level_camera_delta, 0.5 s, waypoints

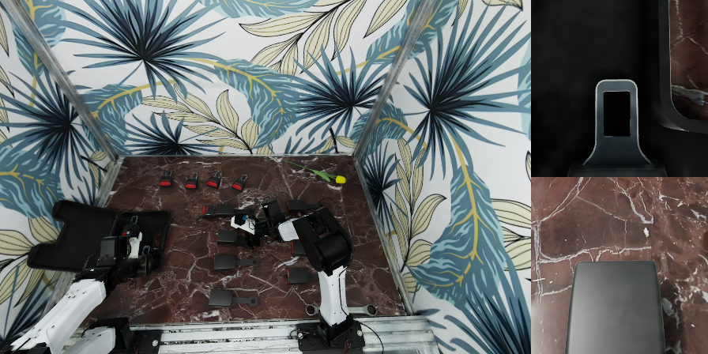R -80 870 398, -89 46 0, 0 1 100, 66. L -393 862 291, -3 88 48, 100 0 6, 64. Camera 894, 3 79 61, 100 -4 0

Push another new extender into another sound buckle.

R499502497501500500501 L500502499499499501500
